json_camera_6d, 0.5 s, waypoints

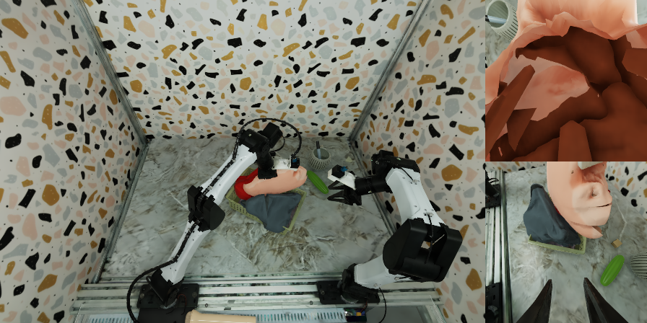R 318 112 782, -68 30 67, 29 -73 62, 44. L 121 53 853, 40 49 78, -8 86 -50, 12. Camera 875, 0 -64 -77
{"right": {"position": [0.318, 0.112, 0.782], "rotation": [-0.674, -0.610, -0.416, 0.286, -0.735, 0.615], "gripper": 0.044}, "left": {"position": [0.121, 0.053, 0.853], "rotation": [0.914, -0.142, -0.381, -0.076, 0.861, -0.503], "gripper": 0.012}}

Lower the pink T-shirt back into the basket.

{"right": {"position": [0.318, 0.112, 0.783], "rotation": [-0.676, -0.613, -0.409, 0.295, -0.733, 0.612], "gripper": 0.045}, "left": {"position": [0.121, 0.053, 0.855], "rotation": [0.914, -0.142, -0.379, -0.076, 0.861, -0.504], "gripper": 0.000}}
